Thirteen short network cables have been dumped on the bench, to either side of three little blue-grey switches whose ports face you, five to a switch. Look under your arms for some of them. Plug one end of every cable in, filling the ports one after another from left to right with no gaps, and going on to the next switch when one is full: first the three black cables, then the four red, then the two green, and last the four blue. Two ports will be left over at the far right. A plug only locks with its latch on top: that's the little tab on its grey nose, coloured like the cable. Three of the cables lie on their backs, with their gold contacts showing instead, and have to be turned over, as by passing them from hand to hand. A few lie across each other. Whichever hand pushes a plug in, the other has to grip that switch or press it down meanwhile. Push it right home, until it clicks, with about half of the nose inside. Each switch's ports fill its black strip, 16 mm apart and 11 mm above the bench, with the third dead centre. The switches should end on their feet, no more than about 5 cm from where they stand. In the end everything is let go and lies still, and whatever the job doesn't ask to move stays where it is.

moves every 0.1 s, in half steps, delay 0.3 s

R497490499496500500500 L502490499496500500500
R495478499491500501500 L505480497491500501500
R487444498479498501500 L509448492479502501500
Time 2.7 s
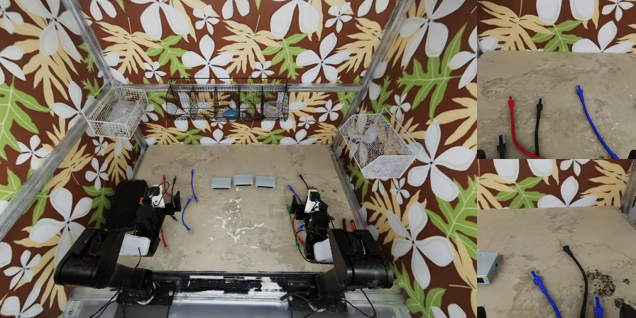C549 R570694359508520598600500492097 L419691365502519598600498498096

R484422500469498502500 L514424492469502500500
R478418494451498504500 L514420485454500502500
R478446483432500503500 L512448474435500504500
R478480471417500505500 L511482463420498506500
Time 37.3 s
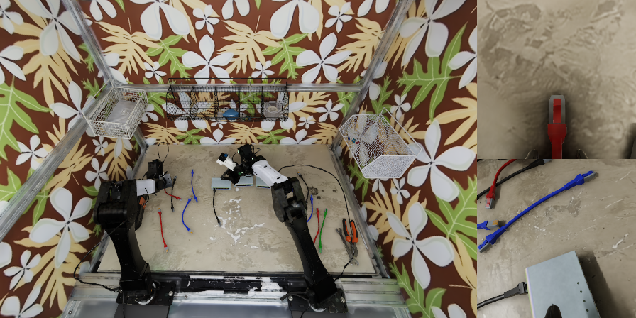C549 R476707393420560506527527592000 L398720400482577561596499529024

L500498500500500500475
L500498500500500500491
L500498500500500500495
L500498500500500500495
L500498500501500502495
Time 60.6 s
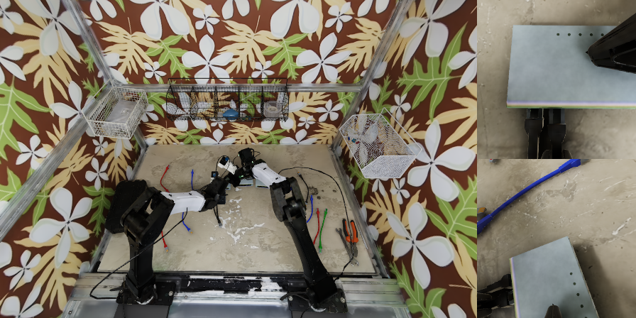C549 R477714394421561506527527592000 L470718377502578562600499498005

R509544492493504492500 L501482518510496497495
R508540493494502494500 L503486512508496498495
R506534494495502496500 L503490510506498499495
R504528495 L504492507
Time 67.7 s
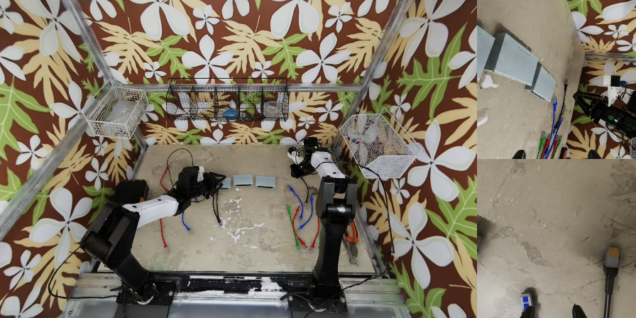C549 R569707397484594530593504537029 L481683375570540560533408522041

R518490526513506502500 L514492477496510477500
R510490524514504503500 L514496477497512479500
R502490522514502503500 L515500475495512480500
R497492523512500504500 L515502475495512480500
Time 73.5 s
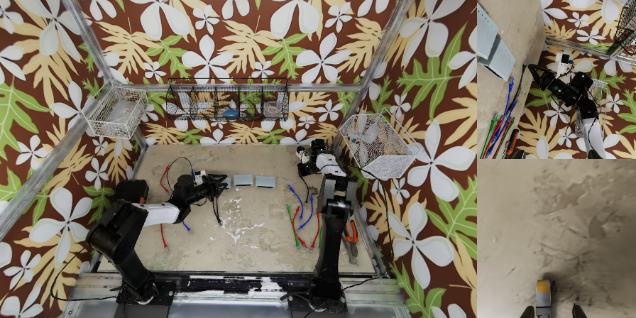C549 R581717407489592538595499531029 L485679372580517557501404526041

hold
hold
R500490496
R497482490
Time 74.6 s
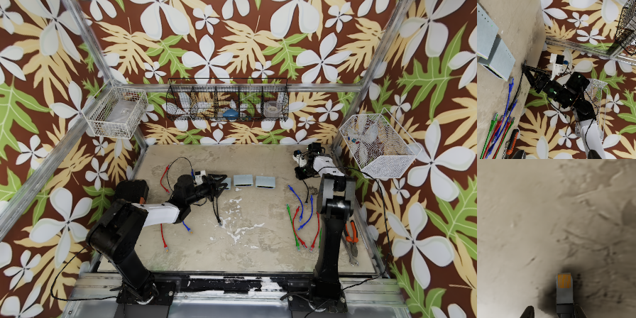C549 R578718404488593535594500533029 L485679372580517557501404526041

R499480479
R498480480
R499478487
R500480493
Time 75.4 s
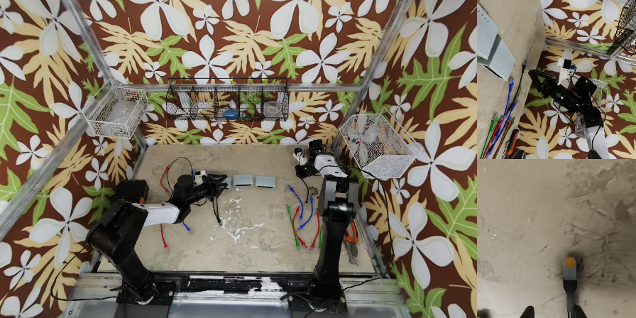C549 R577712402488592536594499533029 L485679372580517557501404526041

R500504500
hold
hold
hold
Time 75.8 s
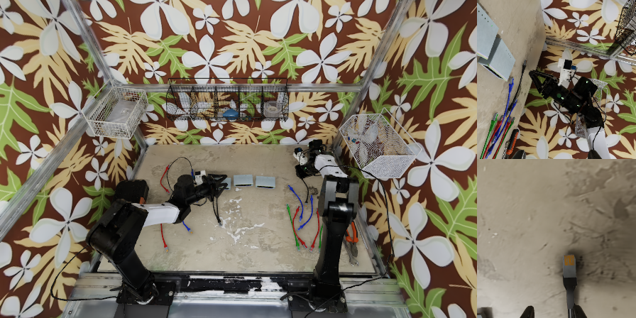C549 R577712401489593536595499532029 L485679372580517557501404526041

R510502505500496500500
R520502507500494500500
R528502511500490500500
R529502518501486502500
R521520520501488502500
R507542515497490502500
R494558513495492503500
R493556516496494505500
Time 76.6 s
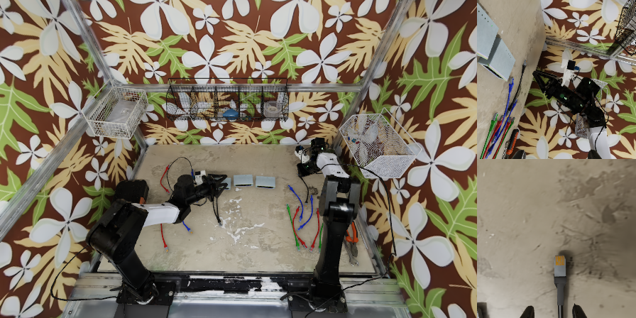C549 R579709403489592537594498535029 L485679372580517557501404526041

R492546521499494503500
R492534526504494502500
R491528528504494502500
R492524526504494502500
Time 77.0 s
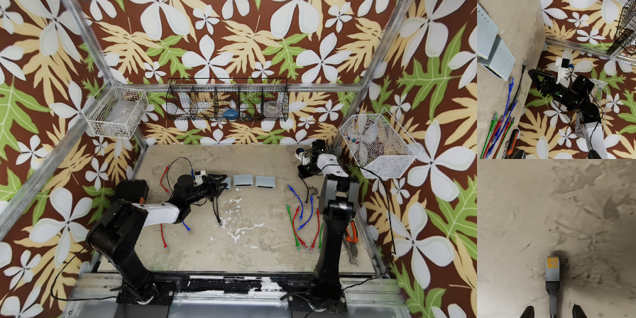C549 R580715403488593534593499536029 L485679372580517557501404526041

R494528525504496502500
R493534520
R493534520
R494532517
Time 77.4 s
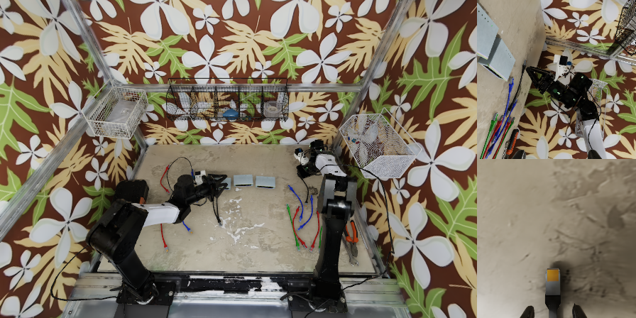C549 R580717404488593534593499536029 L485679372580517557501404526041

R497528514
R498520515
R498520515
R497518511
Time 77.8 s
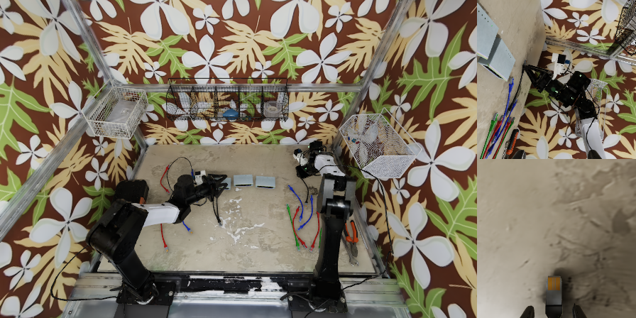C549 R579718405488593535593499537029 L485679372580517557501404526041

R497512507
R498502504
hold
hold
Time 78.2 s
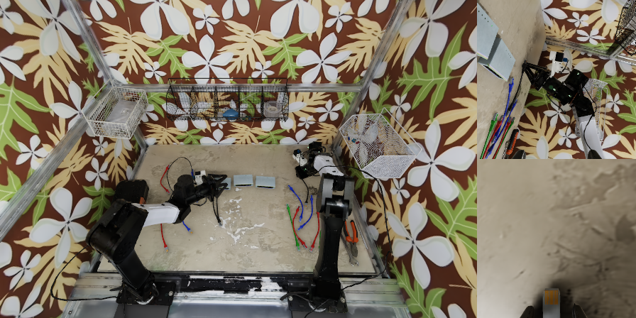C549 R579721407487593535593499537029 L485679372580517557501404526041

hold
hold
R499492494
R497486488
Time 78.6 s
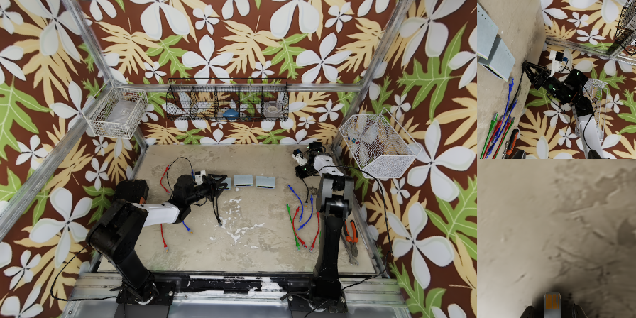C549 R579721407486592535593500537029 L485679372580517557501404526041

R491468473
R485450460
R483442456
R486436464
R492444479
R496460481
R499474482
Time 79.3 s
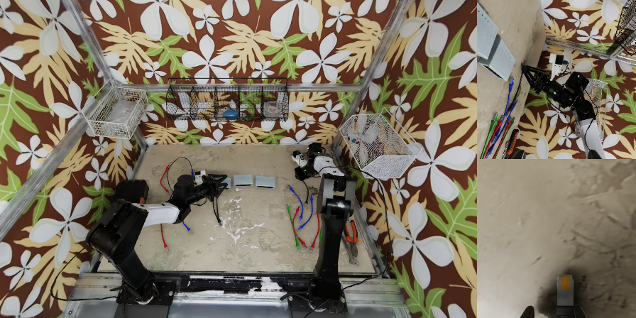C549 R577719403486593534592500538029 L485679372580517557501404526041

R498478480
R499478482
R499478482
R499478487
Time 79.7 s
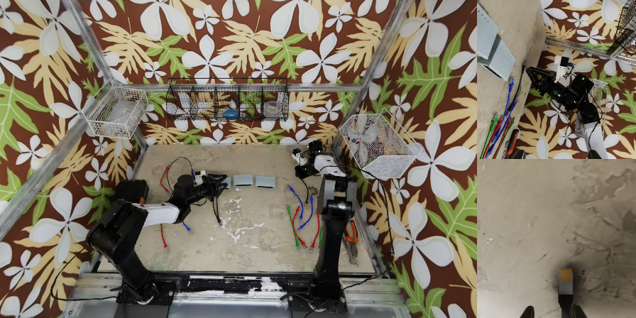C549 R577715403486592536592499539029 L485679372580517557501404526041

R500480493
R501488497
hold
R501506497
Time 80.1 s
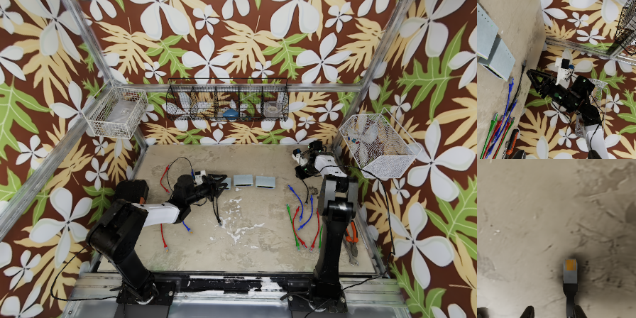C549 R576713401486593535592500539029 L485679372580517557501404526041

R502508499
R502506499
R503504501
R503506501
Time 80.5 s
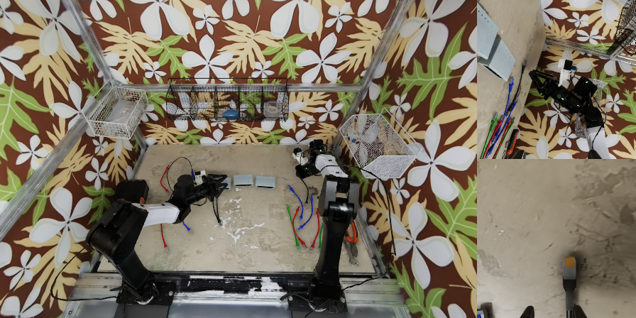C549 R576712401486592536592500538029 L485679372580517557501404526041

R503506501
R500504500
R500504500
R500504500
R509504504
R519504505
R524504509
R527504514
R521514520
R510530520
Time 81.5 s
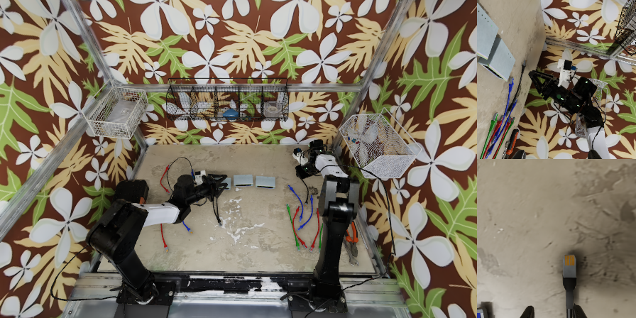C549 R576712401486593535593500538029 L485679372580517557501404526041

R501542518
R500542519
R503534524
R500524528
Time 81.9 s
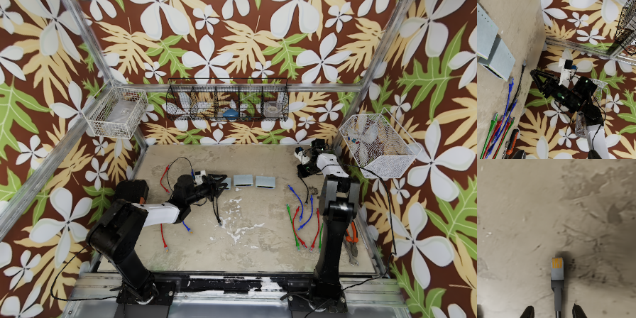C549 R579712402487592536593499537029 L485679372580517557501404526041

R500520528504496500500
R499516526504496500500
R497520523504496500500
R496522521
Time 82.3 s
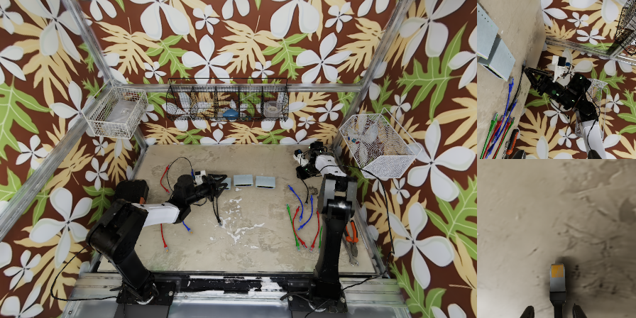C549 R579717403486593533593501537029 L485679372580517557501404526041

R496522521
R497520518
R499516517
R499510517
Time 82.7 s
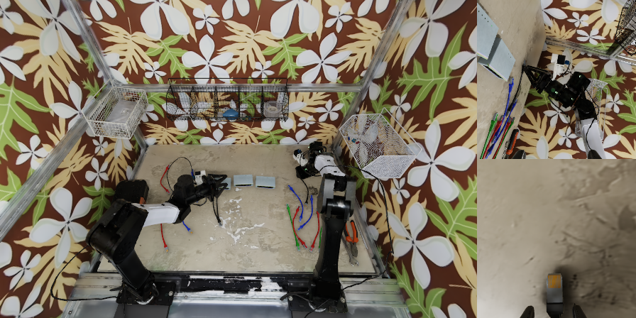C549 R578719404486593534593500537029 L485679372580517557501404526041

R500508516
R500508516
R500508516
R499508514
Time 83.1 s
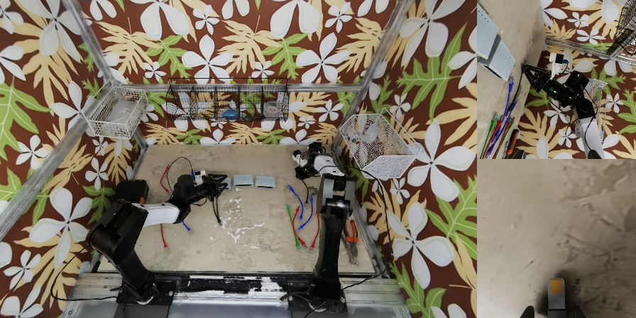C549 R578720404486593534593500537029 L485679372580517557501404526041

R500506507
R498502504
hold
hold
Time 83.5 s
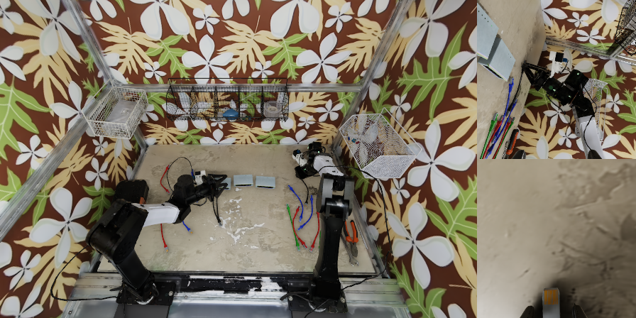C549 R578721406486593535593500537029 L485679372580517557501404526041

hold
hold
hold
R497492495
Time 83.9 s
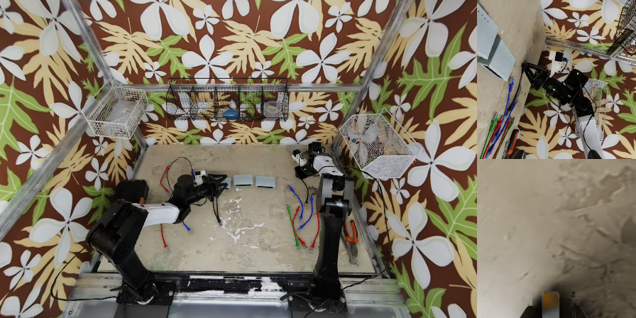C549 R578721406486593535593499538029 L485679372580517557501404526041

R496486489
R490468476
R485450463
R483444456
R485436463
R491444477
R496460481
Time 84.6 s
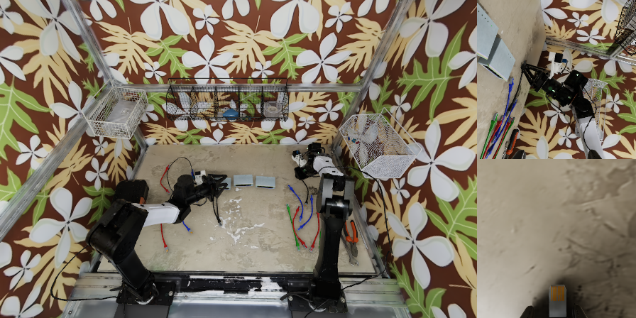C549 R578721405486593534592500538029 L485679372580517557501404526041

R499474482
R498478480
R499478482
R499478482
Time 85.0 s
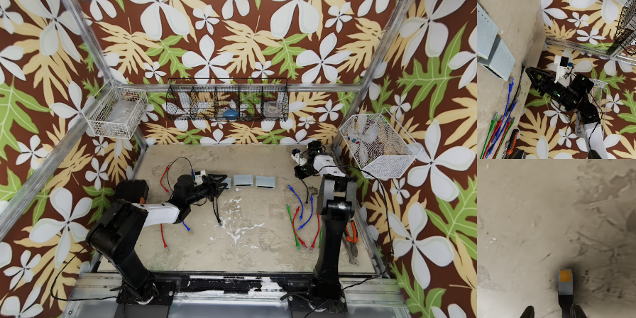C549 R576716403486592535592499539029 L485679372580517557501404526041

R499476487
R500478493
R501488497
hold
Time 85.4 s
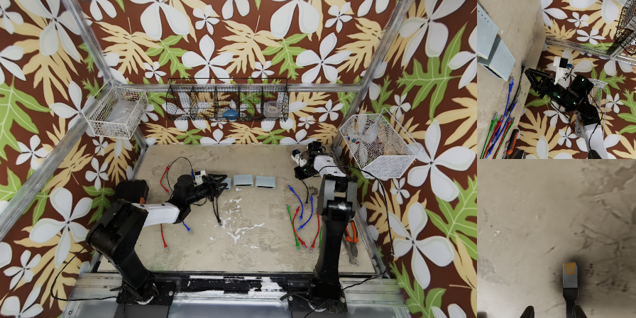C549 R576715401486593534592500539029 L485679372580517557501404526041

R501508497
R501508497
R500506500
R500506500
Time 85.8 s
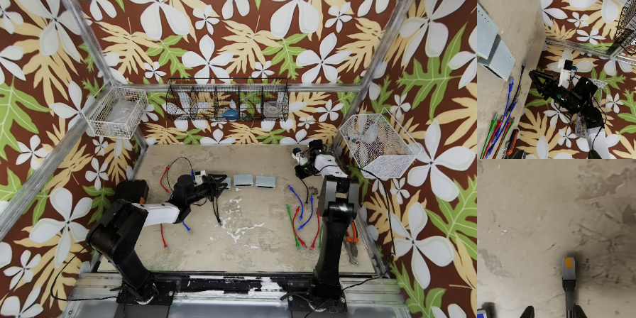C549 R576712401486592536592499539029 L485679372580517557501404526041

R501504502
R501504502
R501504502
R501504502
R501504502
R510504505
R520504507
R527504510500498500500
R530506515
R522520517
R508534516497494499500
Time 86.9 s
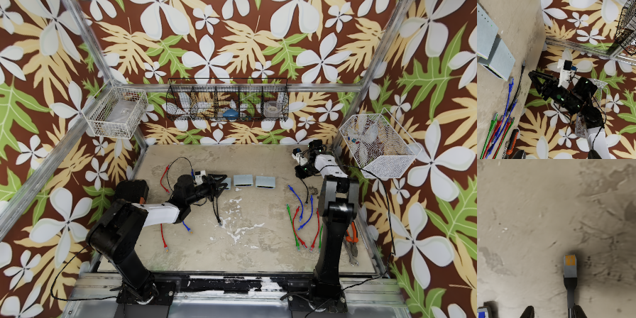C549 R576712401486593535592500538029 L485679372580517557501404526041

R497542514497494499500
R496540516
R496534516
R494526522
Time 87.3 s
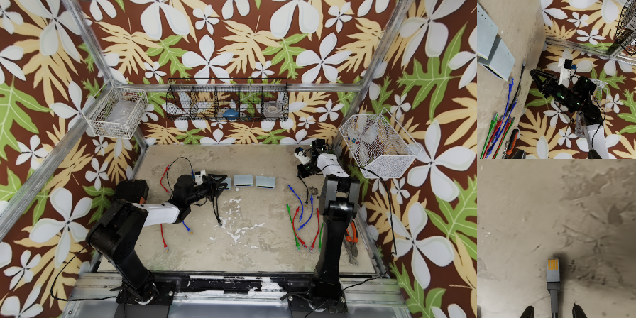C549 R579713403486593535593500538029 L485679372580517557501404526041

R496522524504496500500
R496518524504496500500
R497518523504496500500
R496520521
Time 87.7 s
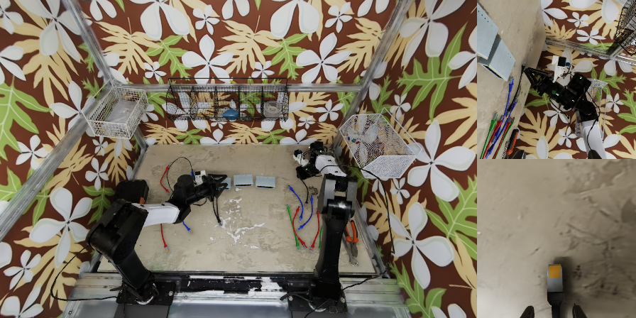C549 R578718403486593533593501538029 L485679372580517557501404526041

R495520519
R494516517
R496512516
R496510516
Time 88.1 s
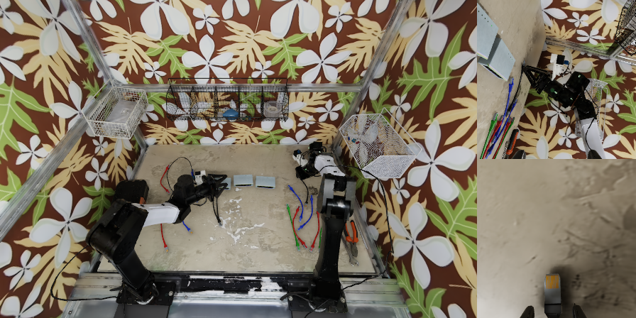C549 R578719404486593533592501538029 L485679372580517557501404526041

R498508515
R498510515
R497508511
R497506507
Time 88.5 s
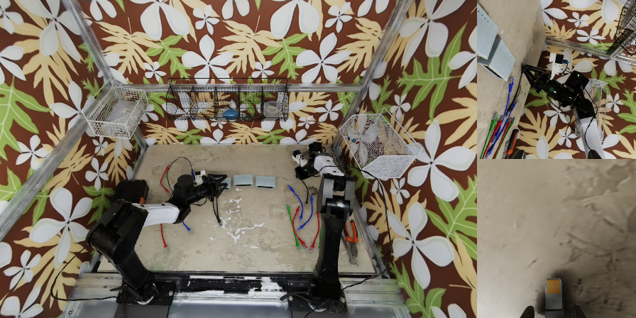C549 R578720404486593533592501538029 L485679372580517557501404526041

R498500504
hold
hold
hold
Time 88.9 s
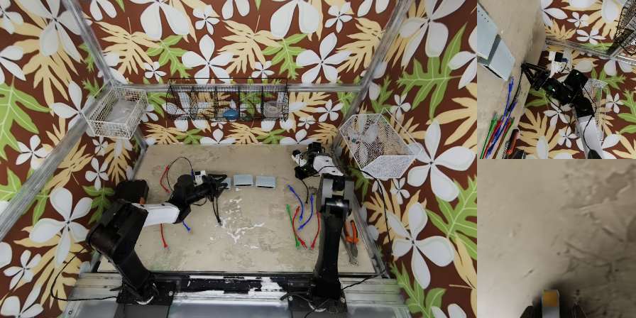C549 R578721406485593534592500539029 L485679372580517557501404526041

hold
R499494494
R497486488
R492468475
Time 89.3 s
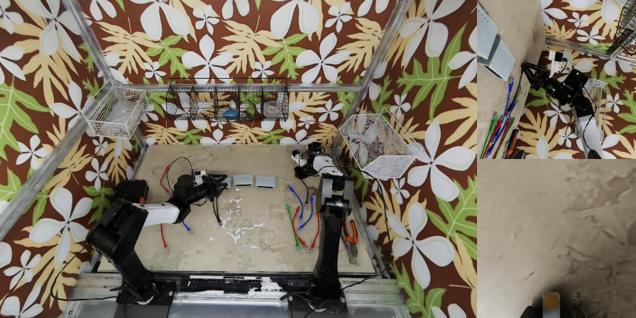C549 R577721406485593535592500540029 L485679372580517557501404526041

R486450462
R483444456
R485438463
R493446476
R499460482
R501472483
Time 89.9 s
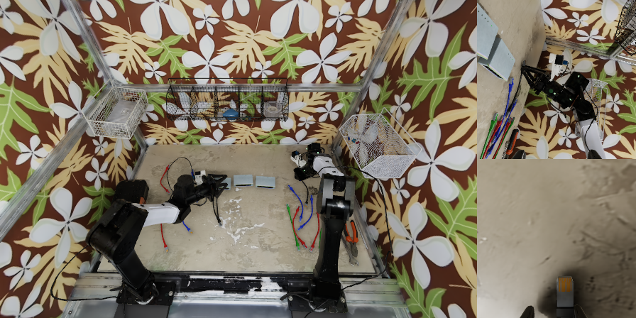C549 R576719403485593534591500541029 L485679372580517557501404526041

R501476483
R501476483
R501476483
R502476487
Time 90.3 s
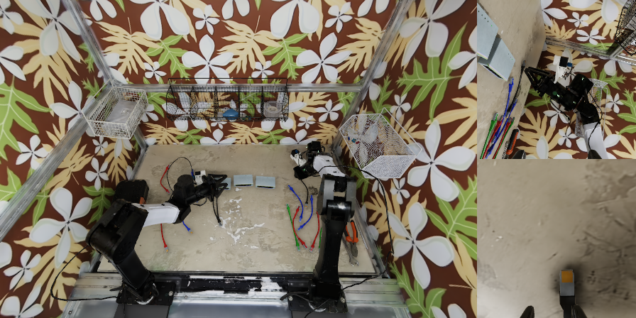C549 R575716402485593535591500541029 L485679372580517557501404526041

R503478493
R503488498
R503500498
R502506496
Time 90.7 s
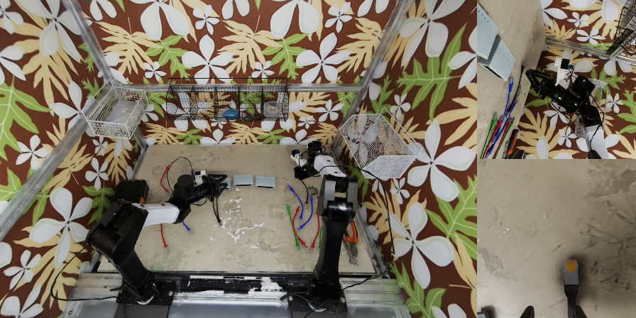C549 R575714401485593534591500541029 L485679372580517557501404526041

R503506498
R503506498
R503504501
R503504501
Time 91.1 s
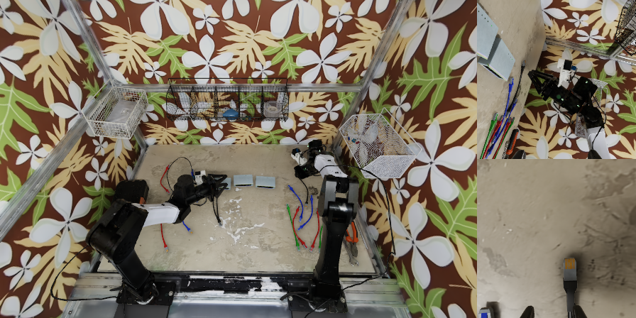C549 R575712400485593535592500540029 L485679372580517557501404526041

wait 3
R510502505
R521502508
R523502512500496500500
R530502515502494499500
R519516519500492500500
R501536518497492499500
R489550516494492501500
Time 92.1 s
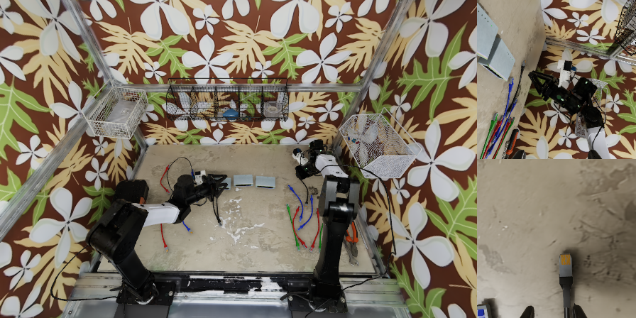C549 R577711401485592535592500539029 L485679372580517557501404526041

R489552513497494502500
R488542519498494501500
R487534522501494502500
R486534523501494502500
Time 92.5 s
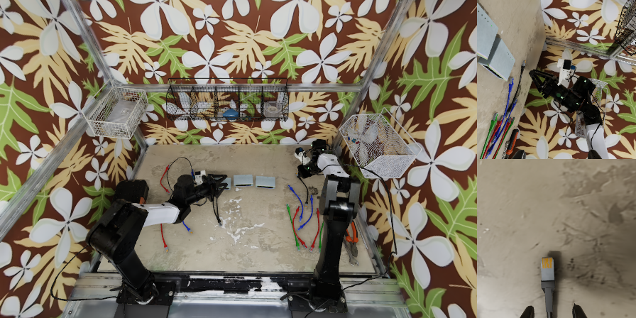C549 R579713402486593535592499539029 L485679372580517557501404526041

R488530519503494501500
R489528521
R487528522
R488530519
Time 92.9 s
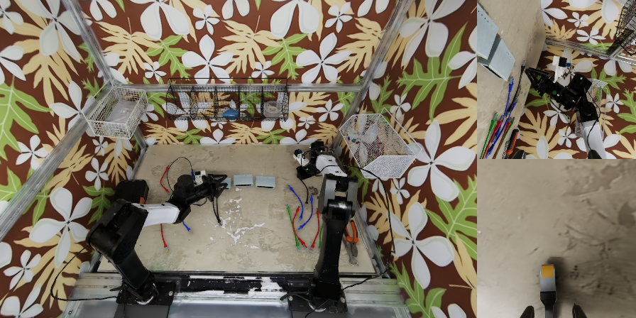C549 R579717403486593534592500540029 L485679372580517557501404526041

R488530514
R489524513
R491518512
R491518512
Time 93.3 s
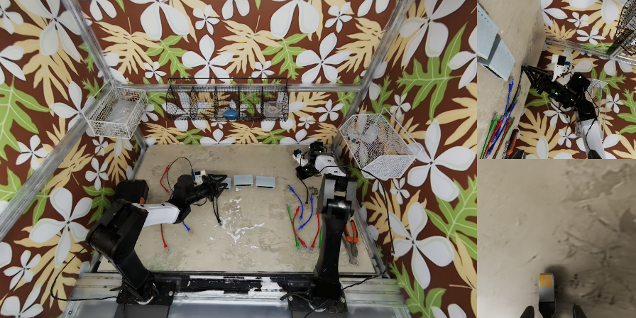C549 R578718404486593535592499540029 L485679372580517557501404526041

R491518512
R492516510
R493510509
R496500505
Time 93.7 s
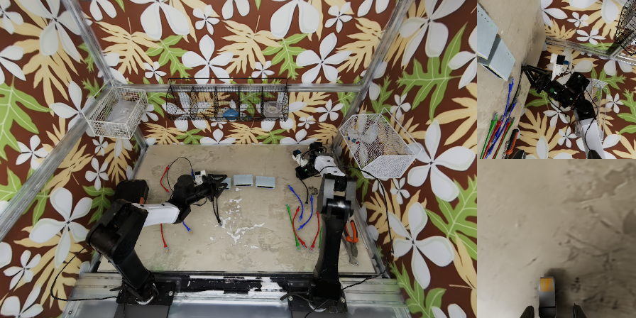C549 R578719404485593535591499540029 L485679372580517557501404526041

R497500502
hold
hold
hold
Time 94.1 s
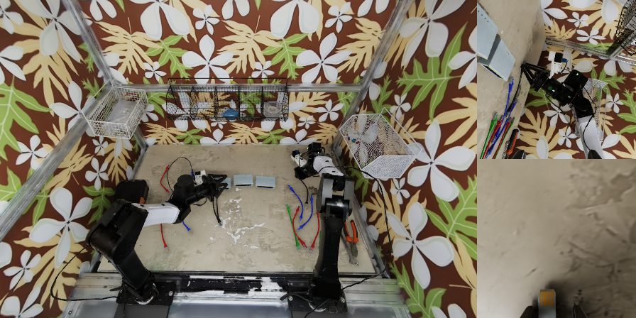C549 R577721406485593535591499541029 L485679372580517557501404526041

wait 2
R499494494
R496486489
R490468476
R485450463
R483444459
R486438464
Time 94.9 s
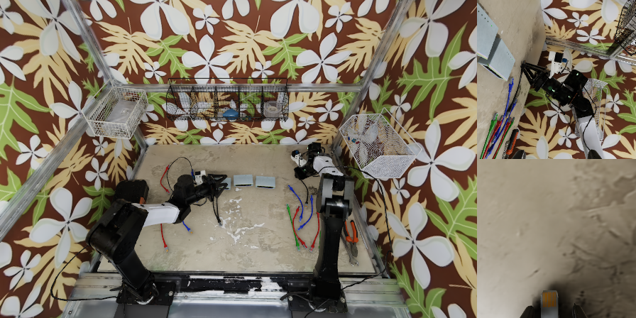C549 R577721406484592535591499542029 L485679372580517557501404526041

R494446478
R499460482
R501472483
R501476483
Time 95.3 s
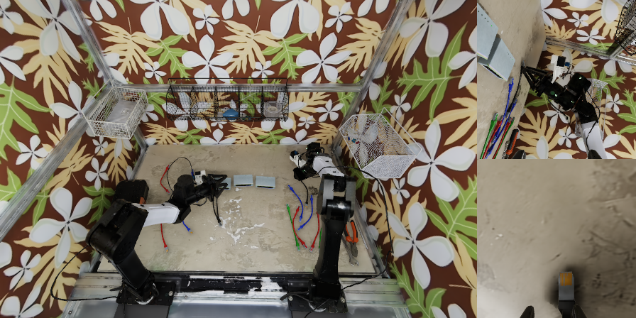C549 R574717402484593534590500543029 L485679372580517557501404526041

R501476483
R502476485
R502476487
R502480496
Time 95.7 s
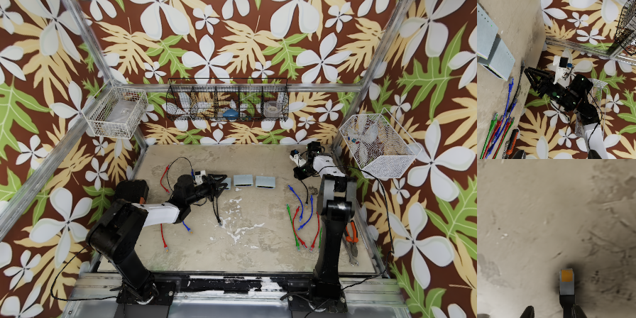C549 R574716402484592535590499544029 L485679372580517557501404526041

R503490498
R503502498
R503506498
R503506498
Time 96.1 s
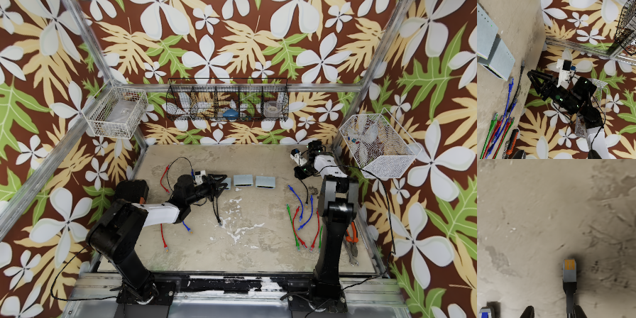C549 R574712400484592535590499543029 L485679372580517557501404526041

R503504501
R503504501
R503504501
R503504501
R503504501
R502504499
hold
R509504504498498501500
R519504508498496501500
R523504512498494501500
R526506517500492500500
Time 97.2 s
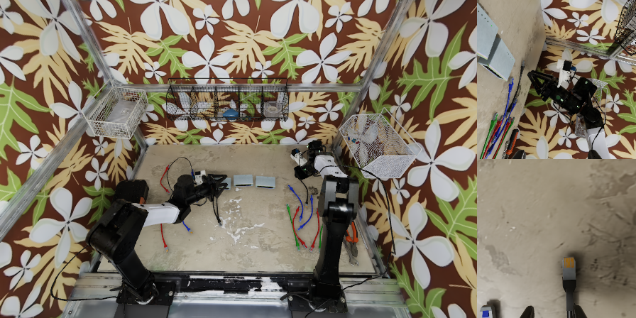C549 R574712400484592535591499542029 L485679372580517557501404526041

R512522516498490501500
R497538514497490502500
R486546515497492502500
R487544517498492504500
